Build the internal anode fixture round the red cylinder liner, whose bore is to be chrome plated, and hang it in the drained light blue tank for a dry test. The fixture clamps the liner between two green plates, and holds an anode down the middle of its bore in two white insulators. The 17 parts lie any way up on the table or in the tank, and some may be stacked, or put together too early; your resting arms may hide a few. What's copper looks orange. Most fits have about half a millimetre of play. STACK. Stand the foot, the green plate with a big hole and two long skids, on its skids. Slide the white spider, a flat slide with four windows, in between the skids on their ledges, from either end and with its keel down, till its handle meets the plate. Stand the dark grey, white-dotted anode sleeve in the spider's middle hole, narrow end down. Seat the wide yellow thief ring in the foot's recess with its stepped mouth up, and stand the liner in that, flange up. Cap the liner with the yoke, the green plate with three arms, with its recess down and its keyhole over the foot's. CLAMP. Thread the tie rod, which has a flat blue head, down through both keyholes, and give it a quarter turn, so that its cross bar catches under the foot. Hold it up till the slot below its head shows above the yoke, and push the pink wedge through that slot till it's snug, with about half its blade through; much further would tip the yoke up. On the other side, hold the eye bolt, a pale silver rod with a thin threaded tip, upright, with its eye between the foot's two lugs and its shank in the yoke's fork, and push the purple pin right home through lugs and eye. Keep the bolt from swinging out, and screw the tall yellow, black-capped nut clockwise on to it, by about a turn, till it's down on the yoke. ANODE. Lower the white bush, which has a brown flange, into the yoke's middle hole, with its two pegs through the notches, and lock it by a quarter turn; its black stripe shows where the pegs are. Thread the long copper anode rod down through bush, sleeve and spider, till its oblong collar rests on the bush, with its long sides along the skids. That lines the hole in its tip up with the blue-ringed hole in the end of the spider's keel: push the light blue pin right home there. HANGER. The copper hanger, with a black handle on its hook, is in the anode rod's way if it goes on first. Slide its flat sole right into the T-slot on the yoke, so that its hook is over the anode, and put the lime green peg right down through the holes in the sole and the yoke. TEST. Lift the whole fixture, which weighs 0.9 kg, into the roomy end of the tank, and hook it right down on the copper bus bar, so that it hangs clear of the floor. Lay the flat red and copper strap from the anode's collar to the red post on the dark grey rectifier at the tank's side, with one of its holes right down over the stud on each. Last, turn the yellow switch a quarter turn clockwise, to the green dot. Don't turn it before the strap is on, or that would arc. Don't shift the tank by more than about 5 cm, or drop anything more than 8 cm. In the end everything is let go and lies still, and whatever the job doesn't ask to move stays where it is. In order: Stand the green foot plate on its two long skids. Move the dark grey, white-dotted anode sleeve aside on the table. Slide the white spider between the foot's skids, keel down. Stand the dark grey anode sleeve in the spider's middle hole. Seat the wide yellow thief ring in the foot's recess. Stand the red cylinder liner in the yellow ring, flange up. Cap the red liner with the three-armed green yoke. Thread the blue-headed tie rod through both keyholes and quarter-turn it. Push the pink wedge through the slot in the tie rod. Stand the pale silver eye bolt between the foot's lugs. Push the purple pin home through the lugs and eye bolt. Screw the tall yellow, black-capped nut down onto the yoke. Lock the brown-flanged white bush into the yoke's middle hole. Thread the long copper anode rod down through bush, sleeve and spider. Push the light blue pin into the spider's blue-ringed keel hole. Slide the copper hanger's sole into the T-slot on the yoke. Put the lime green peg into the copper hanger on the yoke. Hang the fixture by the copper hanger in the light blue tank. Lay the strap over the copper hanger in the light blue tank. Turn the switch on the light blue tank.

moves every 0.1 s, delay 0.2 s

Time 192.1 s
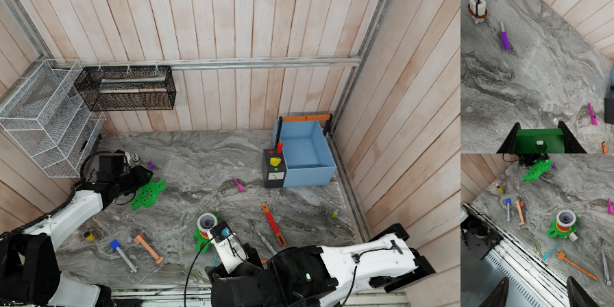C551 R490647294444568546574517565062 L421689379528568567579444525038

R499422491509466513500 L567431466511512459490
R503431495518462510500 L566428466512512458490
R505438498525458507500 L563424466513512458490
R500477505526456497500 L560424466513511458490
